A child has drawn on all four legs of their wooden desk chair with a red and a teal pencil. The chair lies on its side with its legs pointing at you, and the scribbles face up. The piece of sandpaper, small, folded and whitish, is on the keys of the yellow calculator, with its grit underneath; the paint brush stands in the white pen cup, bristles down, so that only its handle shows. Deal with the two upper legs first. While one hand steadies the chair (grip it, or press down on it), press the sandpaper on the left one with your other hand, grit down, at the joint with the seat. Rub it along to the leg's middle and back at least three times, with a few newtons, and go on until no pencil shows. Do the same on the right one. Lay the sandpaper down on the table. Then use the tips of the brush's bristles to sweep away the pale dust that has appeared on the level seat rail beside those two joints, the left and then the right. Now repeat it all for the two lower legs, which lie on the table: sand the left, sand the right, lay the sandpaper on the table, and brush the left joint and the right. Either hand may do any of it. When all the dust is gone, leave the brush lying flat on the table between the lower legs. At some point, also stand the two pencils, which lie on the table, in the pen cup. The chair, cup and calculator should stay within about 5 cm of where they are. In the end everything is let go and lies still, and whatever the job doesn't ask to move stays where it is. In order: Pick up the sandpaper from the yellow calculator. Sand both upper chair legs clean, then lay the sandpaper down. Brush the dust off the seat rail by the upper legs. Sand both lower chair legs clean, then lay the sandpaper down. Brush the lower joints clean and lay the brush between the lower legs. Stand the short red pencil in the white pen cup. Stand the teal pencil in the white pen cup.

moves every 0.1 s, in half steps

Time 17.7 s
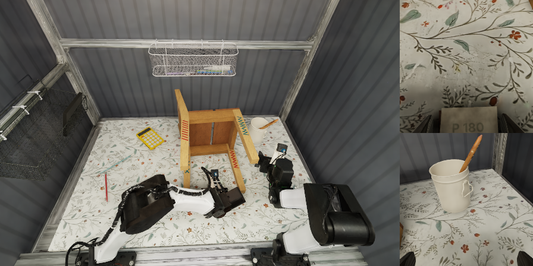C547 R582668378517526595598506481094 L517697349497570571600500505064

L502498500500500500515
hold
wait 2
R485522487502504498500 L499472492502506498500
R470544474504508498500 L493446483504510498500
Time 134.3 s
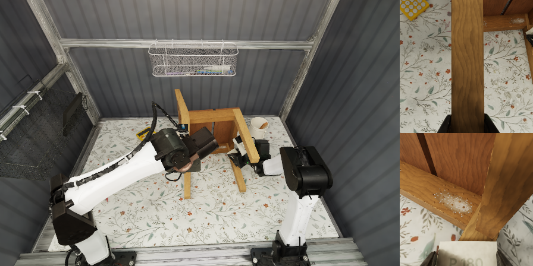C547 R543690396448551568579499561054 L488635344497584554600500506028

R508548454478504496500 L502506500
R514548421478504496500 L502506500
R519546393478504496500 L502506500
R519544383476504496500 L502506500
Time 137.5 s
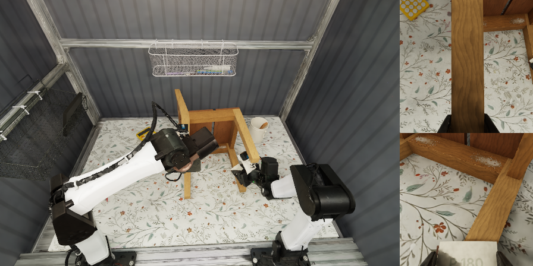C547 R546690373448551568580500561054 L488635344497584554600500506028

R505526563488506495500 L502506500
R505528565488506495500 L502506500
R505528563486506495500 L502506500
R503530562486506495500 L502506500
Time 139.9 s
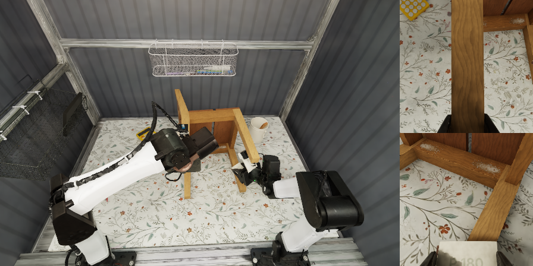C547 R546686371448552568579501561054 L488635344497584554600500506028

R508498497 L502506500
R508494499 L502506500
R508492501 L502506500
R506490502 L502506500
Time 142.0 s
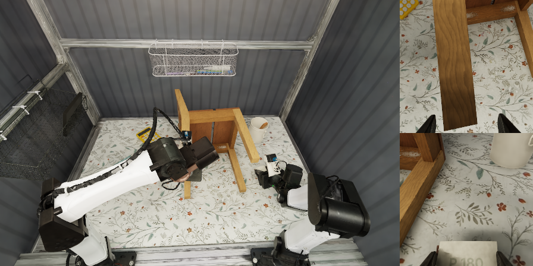C547 R574687369473549583595499531054 L490636338502584555600501496058

R531560492496522500500 L475446482524532496500
R522542502502516498500 L473452488529538494500
R514524503504510498500 L469456491531542494500
R510512501504508500500 L470452494531544490500
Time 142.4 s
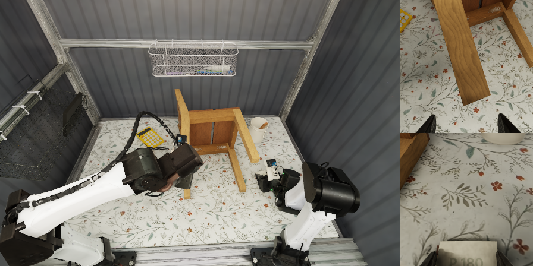C547 R577696369479551583597500524054 L485633334514578561597501476058

R508502499504508500500 L486452499525534490500
R506506494502506500500 L490458501521532490500
R505512490498506502500 L494466502517528491500
R505516488496506502500 L488472497517528493500
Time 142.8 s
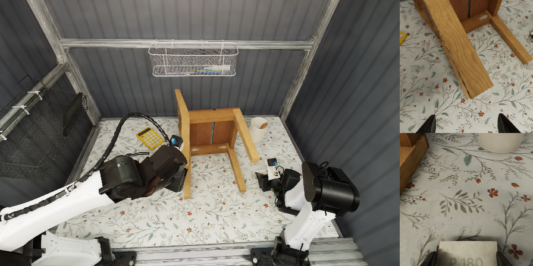C547 R577695369480549585597499523054 L482632334525573564593501462058

R505516490496506502500 L489466493515526491500
R504510496 L491464491515526489500
L491464491515526487500
L493468491513522489500
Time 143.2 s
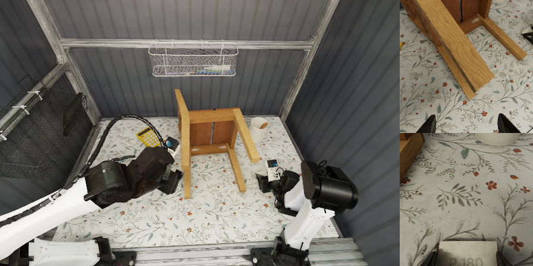C547 R578696368482550585598499521054 L480631333534569564588501453058

L498468494511516491500
L504468496509512493500
L504474498507506493500
L500476498505504492500
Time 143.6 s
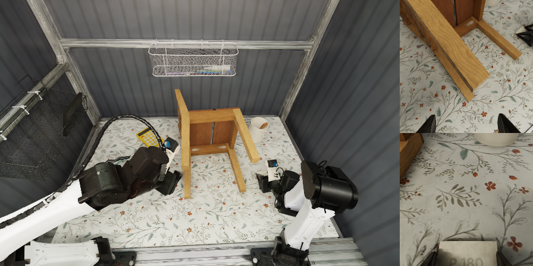C547 R578696369482550585598499521054 L480630332537568563586501448058

L498476498504502494500
L498476500504502494500
L498480500504502494500
L500484500
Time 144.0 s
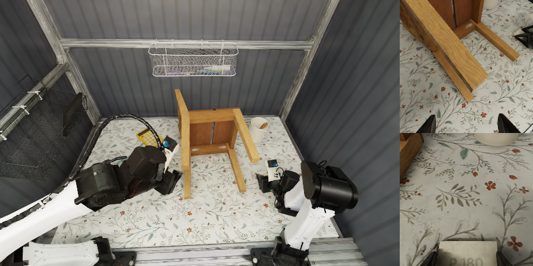C547 R578696369482550585598499521054 L480628332539566564585500447058

L500486500
L502492500
L502496500
L502496502
L502496502
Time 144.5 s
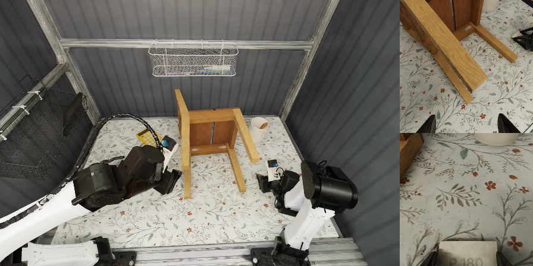C547 R578697368482550585598499521054 L480627332540565564585500447058

hold
hold
hold
hold
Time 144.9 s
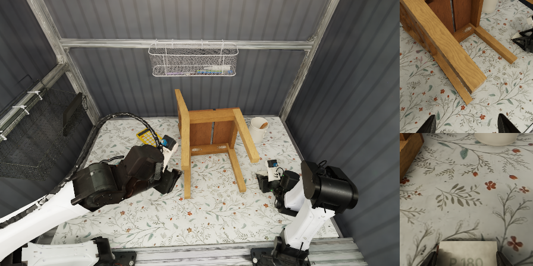C547 R578697368482550585598499521054 L480627332541565564585499447058

R498500500498498500524
R498500500498498500524
R498500500500500500514
hold
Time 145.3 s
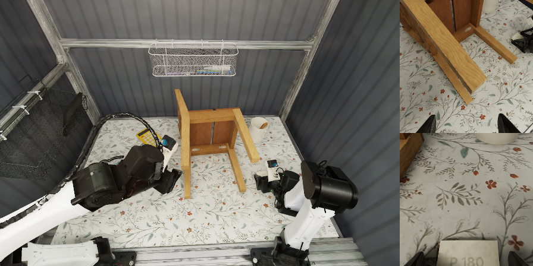C547 R578697368482550584598500521077 L480627332541565564585499447058

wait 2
R502468506500504500500
R501438514498506500500
R499398536498514502495
R497378558496518502495
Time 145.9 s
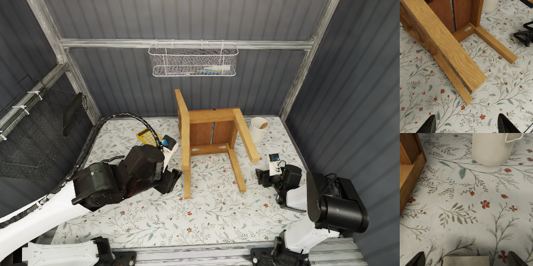C547 R577684373485547587598498519074 L480627332541565564585499447058

R499392566488524505492
R503412564477530508492
R507426565473534508492
R509422567475536508492
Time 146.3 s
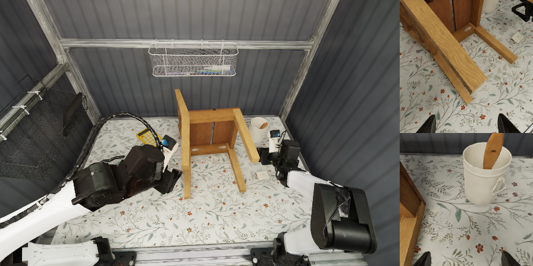C547 R576664387492549587600500509063 L480627332541565564585499447058

R512418575479536506492
R518424580479538506492
R521460558480532504492
R522488532484524505492
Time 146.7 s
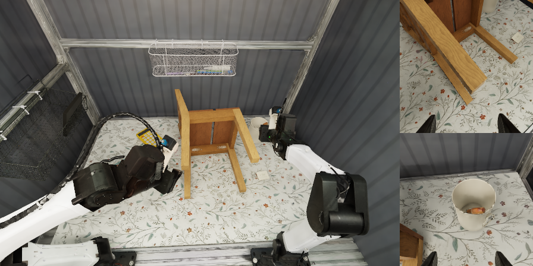C547 R577650400503553585600503495052 L480627332541565564585499447058

R519508510486518503495
R515506511490514501500
R513490519496510502500
R512480523500510500500
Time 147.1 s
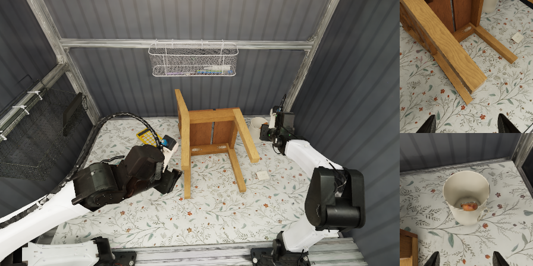C547 R579653400507559581599503490049 L480627332541565564585499447058

R510478523502508500500
R511480519502508500500
R509484515502506500500
R507486513504506500500
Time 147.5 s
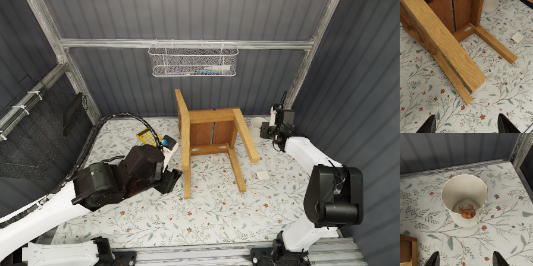C547 R580651402508559580599503488049 L480627332541565564585499447058

R507486511504506500500
R505486510504506500500
R505486510
R505486512
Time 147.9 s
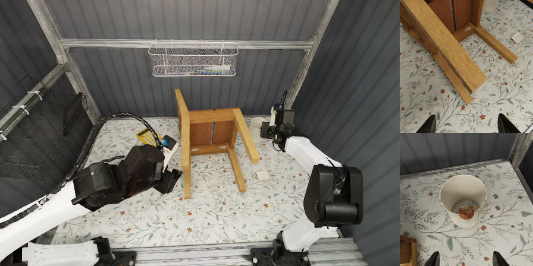C547 R580651403509559580599503486049 L480627332541565564585499447058

R503488510
R502490506
R500494504
R500496502
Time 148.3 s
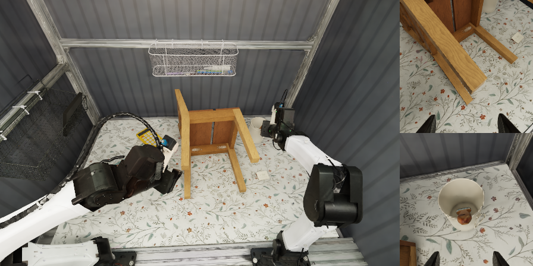C547 R581650403510558580599503485049 L480627332541565564585499447058

R498496502
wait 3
R498508520
R501518538502496502500
R502528550
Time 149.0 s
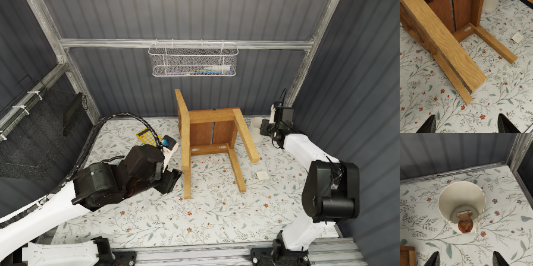C547 R581651406510558581599503485049 L480627332541565564585499447058

R502532552
R504526548
R506518549
R505506533506498500491
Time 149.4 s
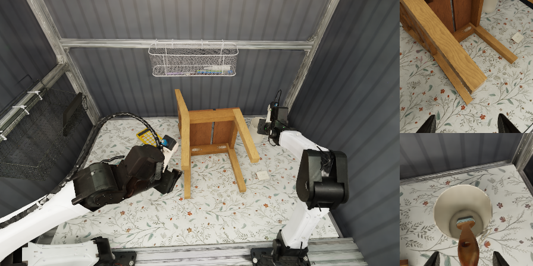C547 R581658413510560580599503485049 L480627332541565564585499447058

R503498518504498500491
R502494506504498500495
R504492504
R504496502
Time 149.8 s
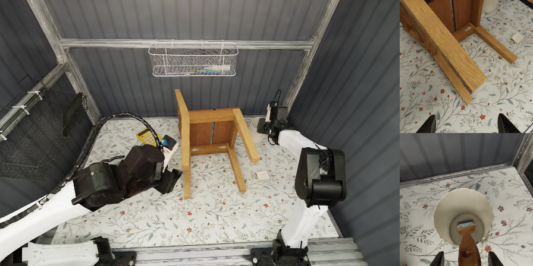C547 R581658415510559580599504485040 L480627332541565564585499447058

R504496502
R502498500502498500460
R500500500500498500460
R502500500500498500482
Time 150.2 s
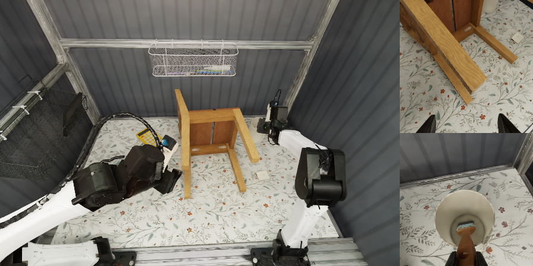C547 R581657416509558581599504486018 L480627332541565564585499447058

R502500500500498500482
R502500500500500500482
R500472496
R499444492
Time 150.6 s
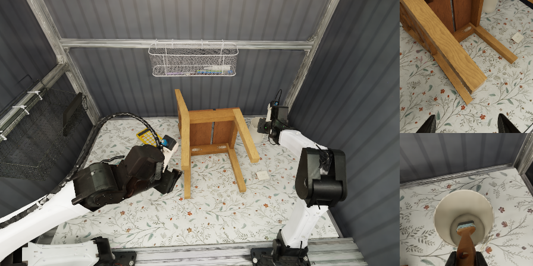C547 R581657416509559581599504486018 L480627332541565564585499447058

R499406488
R499372484
R498352474
R497344466
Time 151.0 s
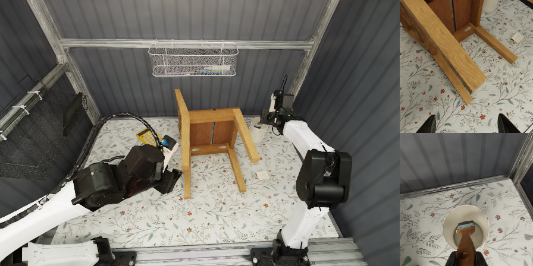C547 R581644417509558581599505486018 L480627332541565564585499447058

R497370464
R497398462
R499448466492500499490
R498478470490500499490
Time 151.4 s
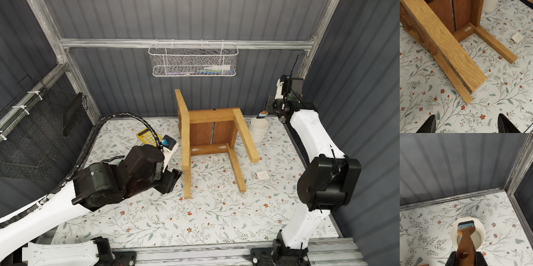C547 R581625415509555583599505486018 L480627332541565564585499447058

R498494474492500499490
R498490480
R499482486
R499478488
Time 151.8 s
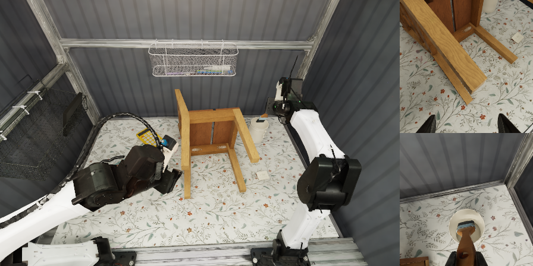C547 R581628413508560580599504486018 L480627332541565564585499447058

R499476490
R499474492
R500476494
R502484496
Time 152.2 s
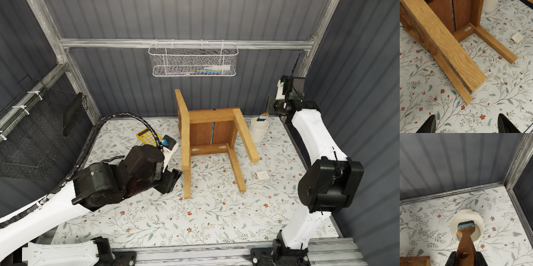C547 R581625412508558581599504486018 L480627332541565564585499447058

hold
R500506502
R500508502
R500508502
R500508502
R500508502
R500508502
R500508502
R500508502
R500508502
R502500474
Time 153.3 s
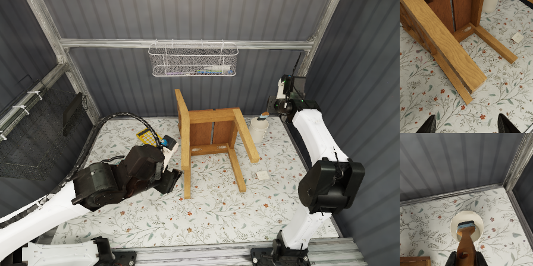C547 R581624412508558581599504486018 L480627332541565564585499447058

R504494444498498500490
R504492444
R506474430500498500490
R502474422
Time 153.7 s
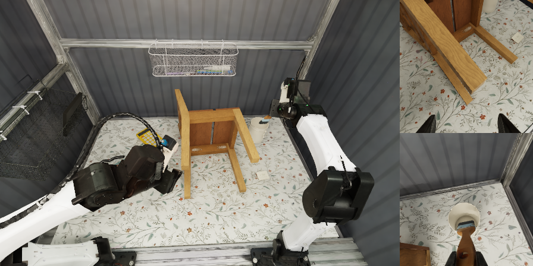C547 R582622403509558581599504487018 L480627332541565564585499447058

R500490406496496502490
R498498424494496502490
R498500426494494502490
R496508423492494501490
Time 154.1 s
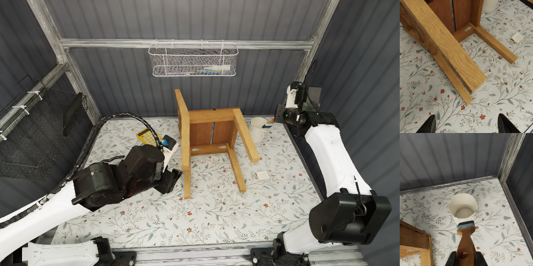C547 R582620391508558581599504488018 L480627332541565564585499447058

R495518407488494503490
R494512425490496501490
R492508425492494501490
R490516421490494501490
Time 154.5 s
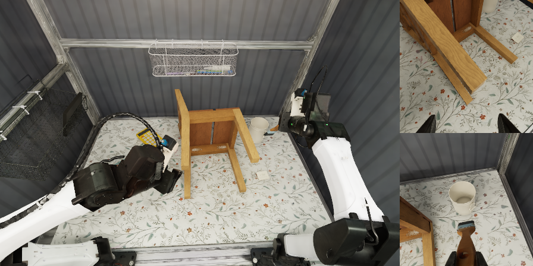C547 R582619380506559580599504489018 L480627332541565564585499447058

R489524407488494503490
R490520425490496503490
R486518425490494503490
R484524422488494503490
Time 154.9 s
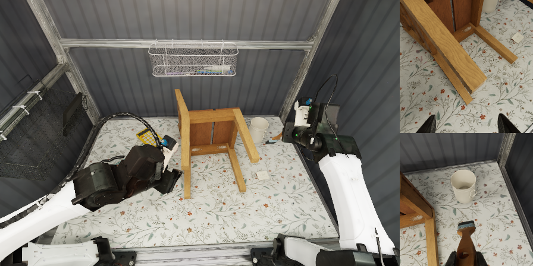C547 R581619368505561579599504491018 L480627332541565564585499447058

R483532410486494503490
R486526427488494503490
R482526426488494501490
R480532424488494503490
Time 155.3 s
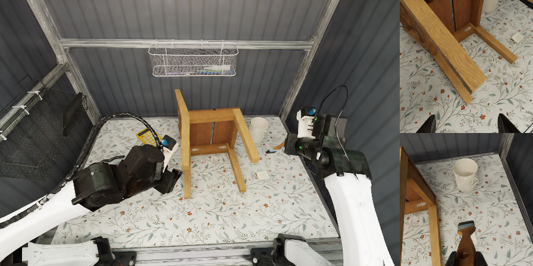C547 R579620356503562578600504492018 L480627332541565564585499447058

R475538412484494503490
R478532428486494503490
R472530430488492503490
R468540427486492503490
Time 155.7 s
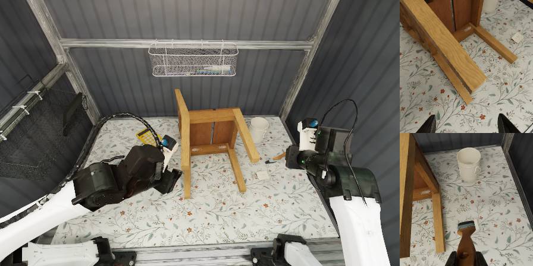C547 R576622345501563578600504496018 L480627332541565564585499447058

R461546417484492503490
R471536432486496503490
R471536437488500503490
R467542439488502503490
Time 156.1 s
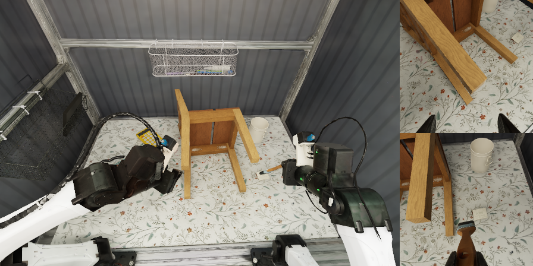C547 R570623334495563578600505502018 L480627332541565564585499447058

R455550432486500503490
R480540446488508501490
R483538465492514499490
R478542480494520498490
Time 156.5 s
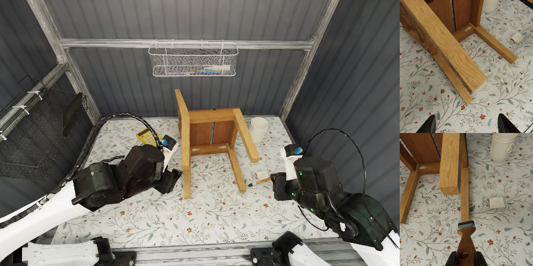C547 R560628326486565574599508512018 L480627332541565564585499447058

R453546480498512498490
R479534492500520498490
R485530517504526496490
R477526534510524497490
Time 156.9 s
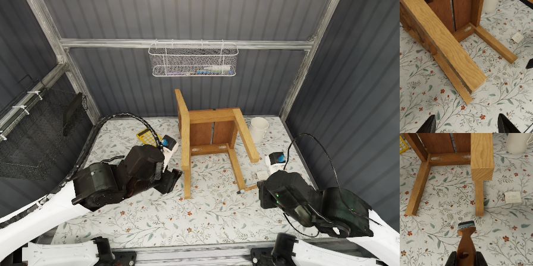C547 R549634323482567572598509516018 L480627332541565564585499447058

R451528540512512497490
R453520534510506499490
R450512544514504501490
R448508554516502503490
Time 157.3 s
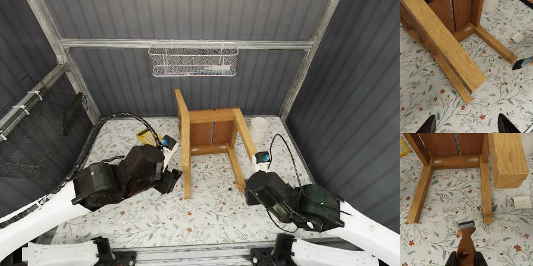C547 R541638327483565574598509515018 L480627332541565564585499447058

R439514563516498501490
R452512552514498499490
R450508554514494501490
R447506560514492503490
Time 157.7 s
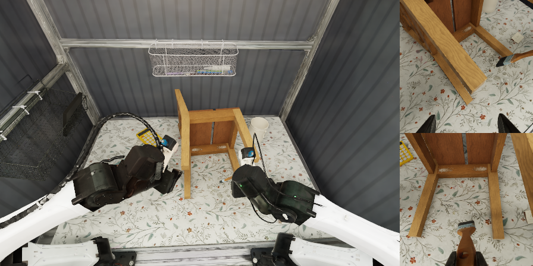C547 R533641336482561577598507517018 L480627332541565564585499447058

R442508572514492503490
R449508556512492501490
R447508558512492501490
R449506564514492503490
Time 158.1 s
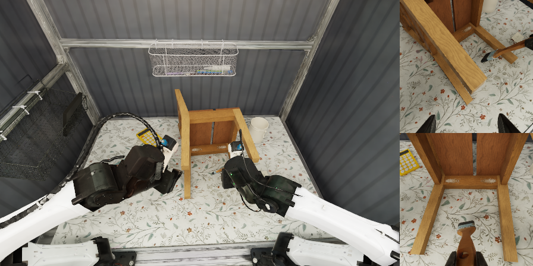C547 R526642344480558579598507520018 L480627332541565564585499447058

R446508576514492503490
R457508559510492503490
R455504559512492505490
R455502567514492505490
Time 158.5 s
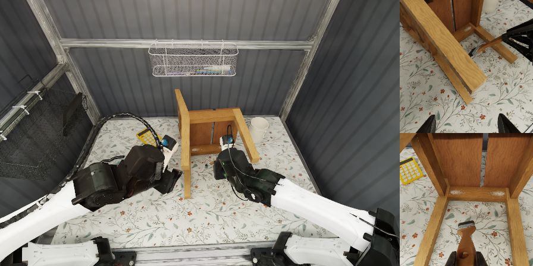C547 R519645355477553581597507523018 L480627332541565564585499447058

R449506580514492505490
R459502563512492505490
R457490565513492507490
R457476565517492509490
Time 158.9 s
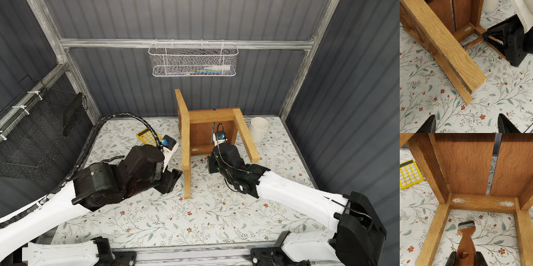C547 R514649365475551582596506526018 L480627332541565564585499447058

R456478571517492509490
R463486561513492507490
R468484550511494507490
R473484540511496507490
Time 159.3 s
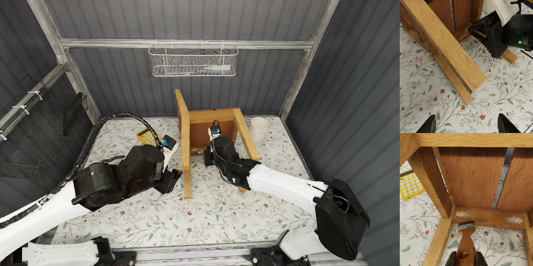C547 R510650372472548583596506528018 L480627332541565564585499447058

R477488534509496507490
R484494529508498505490
R486498527506498504490
R486498527506498504490
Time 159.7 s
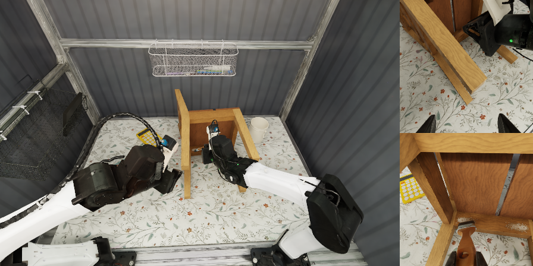C547 R508651376470546584595507530018 L480627332541565564585499447058

R486496527506498504490
R486496527
R486494521
R489492515
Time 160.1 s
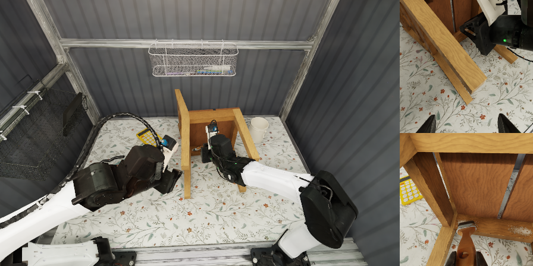C547 R508652378470545584595507531018 L480627332541565564585499447058

R491490513
R493490511
R493492511
R493492511
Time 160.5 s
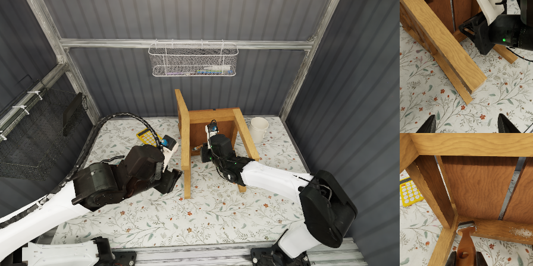C547 R507652378469544584595507531018 L480627332541565564585499447058

R495492510
R498494506
hold
hold
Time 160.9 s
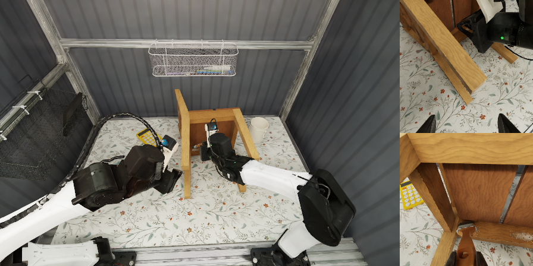C547 R507651379469543585595508531018 L480627332541565564585499447058

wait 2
R494512504500498500490
R487522507500494500490
R489534507
R494538502
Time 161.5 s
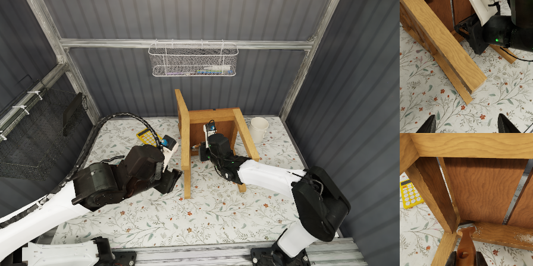C547 R505653381468543584594508532018 L480627332541565564585499447058

R498538496
R503546490
R507544485
R510536481
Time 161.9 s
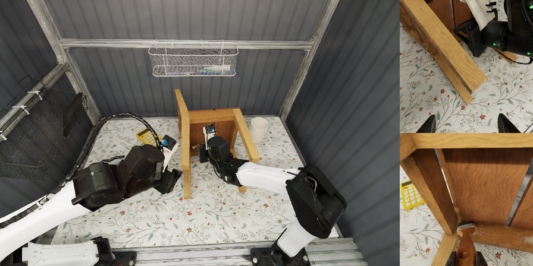C547 R505656381466540585594509533018 L480627332541565564585499447058

R518534479494504496490
R524534482493510493490
R533532483491516493490
R541532483491522493490
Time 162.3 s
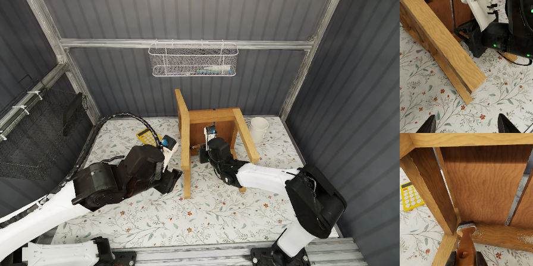C547 R505656381467539586594510532018 L480627332541565564585499447058

R547532484491524491490
R551532484491526491490
R556532482491528489490
R560530483491530489490
